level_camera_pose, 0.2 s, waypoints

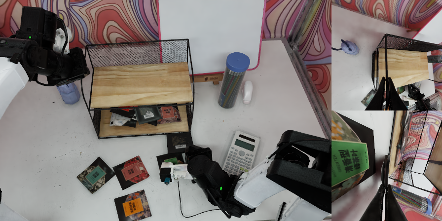R 69 753 385, -28 42 86, -14 -91 39, 6. L -217 549 506, 28 79 54, 93 -37 6, 4. Camera 790, 0 82 57, 100 1 0
R517688346472542586486409539006 L446637377528579554593463506004

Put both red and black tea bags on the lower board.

R517683343476536590490407535000 L446638375529581551593463506000
